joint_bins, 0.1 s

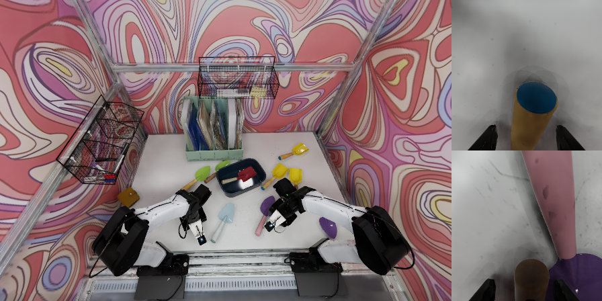R joints 28 77 36 -41 -10 -102, 176 -175 28, 2 22 -97, 77 62 16, 48. L joints -36 80 37 -47 -3 118, 164 195 22, 4 4 -100, -44 90 2, 51. Camera -127 55 880, 64 -1 -77, -2 -100 0

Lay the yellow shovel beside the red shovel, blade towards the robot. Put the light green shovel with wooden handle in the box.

128 128 127 128 128 128 129 128 128 128 128 128 128 134
